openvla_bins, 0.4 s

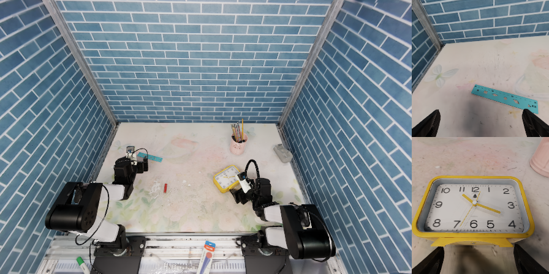R 167 259 918, -47 -14 87, 82 -43 37, 81. L -370 111 934, -13 -47 88, 99 3 16, 92. Camera 899, 1 -65 -76

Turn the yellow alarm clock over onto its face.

128 129 128 128 113 111 255 128 128 128 128 128 128 255
